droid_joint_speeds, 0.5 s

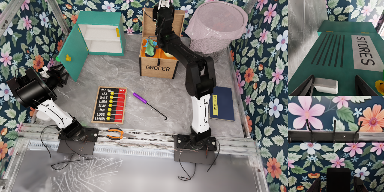R joints 27 119 102 24 31 -5, 594 -96 354, 99 -6 9, -6 -100 4, 47. L joints 47 98 24 57 66 -74, 329 428 117, 92 -35 -15, 13 -7 99, 62. Camera -197 -49 878, 46 3 -89, 7 -100 0

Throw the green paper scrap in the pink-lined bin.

[0.00, -0.01, -0.01, 0.00, 0.00, 0.01, 0.49, 0.32, -0.50, 0.08, -1.41, 0.20, 0.71, 0.34]
